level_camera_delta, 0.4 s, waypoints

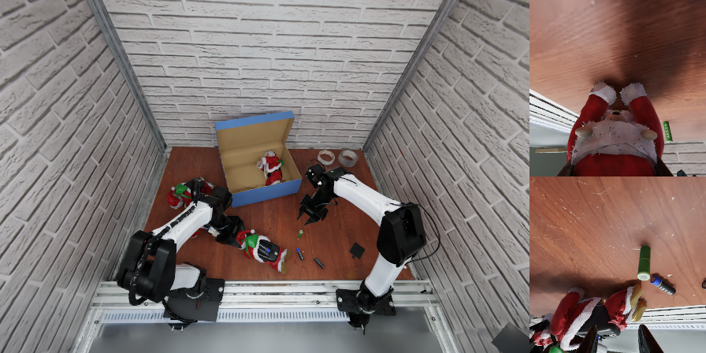R 183 765 376, -37 91 -21, 80 20 -56, 33. L -57 795 303, 55 82 -17, 31 -1 95, 48. Camera 886, 3 79 61, 100 -4 0

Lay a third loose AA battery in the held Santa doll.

R513519491470515496501 L500500500500500500495
